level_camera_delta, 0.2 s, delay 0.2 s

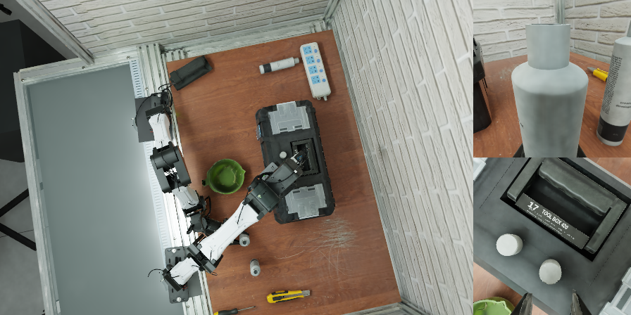R 145 1104 94, 34 88 33, 70 0 -72, 33. L 18 1260 -129, 95 5 -32, -32 5 -95, 32. Camera 1332, -1 99 13, 100 1 0

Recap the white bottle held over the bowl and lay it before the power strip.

R500500500500500500501 L500456501494499498468
